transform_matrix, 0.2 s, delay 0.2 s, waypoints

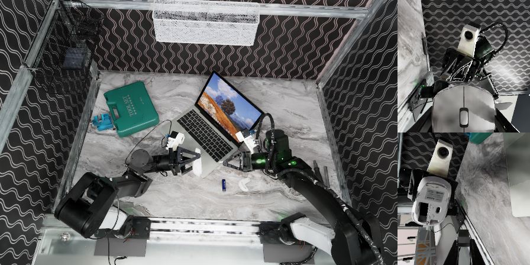R 205 -65 188, 3 94 -35, 35 -34 -87, 13. L 203 42 210, 11 -99 10, 1 10 100, 57. Camera -110 44 989, 47 -1 -88, 3 -100 2
right matrix: 0.936 0.349 0.034 0.205 0.091 -0.336 0.937 -0.065 0.339 -0.875 -0.347 0.188; gripper: 0.013
left matrix: 0.994 0.010 0.110 0.203 0.108 0.097 -0.989 0.042 -0.020 0.995 0.095 0.210; gripper: 0.057

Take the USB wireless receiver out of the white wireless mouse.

right matrix: 0.685 0.652 0.326 0.247 0.344 -0.683 0.645 -0.126 0.643 -0.330 -0.691 0.090; gripper: 0.007
left matrix: 0.994 0.010 0.105 0.204 0.103 0.096 -0.990 0.043 -0.020 0.995 0.094 0.211; gripper: 0.047
